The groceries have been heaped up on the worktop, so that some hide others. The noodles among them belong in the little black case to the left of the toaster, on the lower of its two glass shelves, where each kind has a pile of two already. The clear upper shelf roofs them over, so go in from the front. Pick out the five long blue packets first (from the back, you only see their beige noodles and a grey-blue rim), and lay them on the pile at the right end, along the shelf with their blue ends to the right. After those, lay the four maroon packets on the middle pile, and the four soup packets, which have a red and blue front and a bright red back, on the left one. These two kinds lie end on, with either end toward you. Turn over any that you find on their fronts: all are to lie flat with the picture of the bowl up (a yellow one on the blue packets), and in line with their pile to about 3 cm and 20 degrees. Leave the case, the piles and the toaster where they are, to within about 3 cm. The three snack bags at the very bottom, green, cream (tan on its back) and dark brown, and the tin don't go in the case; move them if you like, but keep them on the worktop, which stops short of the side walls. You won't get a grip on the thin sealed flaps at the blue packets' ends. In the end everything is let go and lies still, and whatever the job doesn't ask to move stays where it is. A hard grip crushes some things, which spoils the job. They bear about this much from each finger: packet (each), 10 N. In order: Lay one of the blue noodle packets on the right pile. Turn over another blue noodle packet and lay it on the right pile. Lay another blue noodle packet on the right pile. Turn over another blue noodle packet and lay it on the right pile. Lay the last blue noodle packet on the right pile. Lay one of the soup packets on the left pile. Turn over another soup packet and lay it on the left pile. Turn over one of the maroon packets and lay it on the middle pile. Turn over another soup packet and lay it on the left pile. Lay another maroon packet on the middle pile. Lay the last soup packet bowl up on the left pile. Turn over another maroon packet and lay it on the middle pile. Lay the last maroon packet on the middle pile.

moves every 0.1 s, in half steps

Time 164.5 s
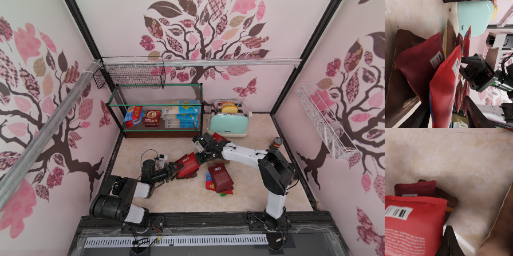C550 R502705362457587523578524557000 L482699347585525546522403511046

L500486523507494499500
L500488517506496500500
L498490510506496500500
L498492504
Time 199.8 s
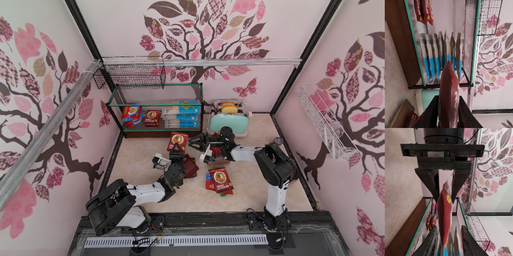C550 R493669365400499496501400498036 L474668364492498600506400499026

R590518502490512493500 L432522515483510508500
R569514506493512493500 L452520507486510505500
R568514507493514493500 L464522515482512504500
R573516507492518491500 L458524526479510501500
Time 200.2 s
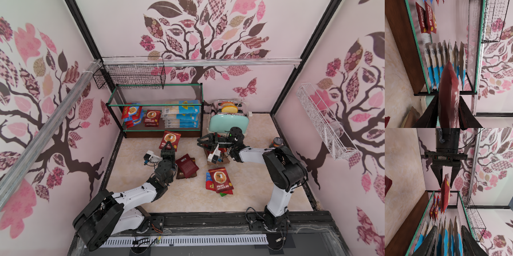C550 R503669366400500502500400499036 L465669366493503600508400503026

R589524509489524488500 L437518535479506498500
R599520513490526490500 L433506540482502495500
R596520511490526490500 L442498544483504494500
R593524508490524490500 L447492548486506491500
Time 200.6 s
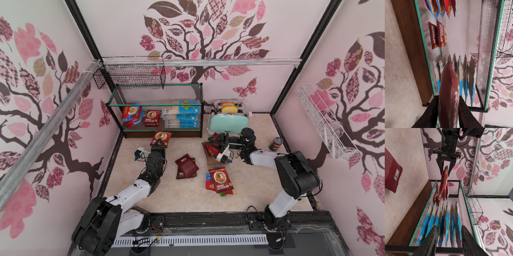C550 R519669368401503517497400500036 L450672373490514598509402515026

R566524503489518491500 L467492535489506491500
R559522507490518493500 L468494539489504491500
R561522508493518493500 L464494543490502493500
R575520514493522493500 L448488555490496493500
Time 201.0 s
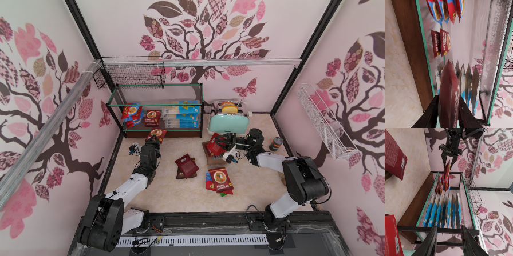C550 R528668371404505526494400500036 L442673380490521597506403522026

R562518513493518493500 L457484544493496493500
R535518502493512496500 L465482550494496494500
R514524495490504496500 L465482559494496494500
R510526493489504497500 L455482571492492494500
